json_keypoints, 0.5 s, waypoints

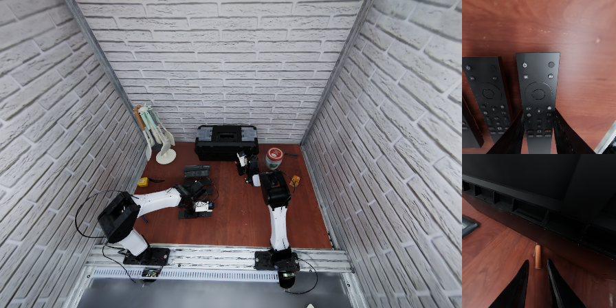R 537 -132 40, 75 46 -48, 52 -85 0, 28. L 207 106 26, 2 -8 -100, -99 -11 -1, 41. Camera -112 -102 932, 63 2 -77, 3 -100 -1
{"right": {"points": [447.6, -186.2, 97.9, 524.8, -111.1, 39.8, 549.7, -152.1, 39.7]}, "left": {"points": [203.8, 116.5, 145.6, 176.6, 103.0, 25.6, 236.7, 109.8, 26.5]}}

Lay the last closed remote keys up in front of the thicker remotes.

{"right": {"points": [448.0, -186.7, 98.3, 524.7, -111.2, 40.2, 549.7, -152.0, 40.0]}, "left": {"points": [204.7, 117.6, 145.6, 181.1, 104.5, 26.0, 230.4, 110.1, 26.0]}}
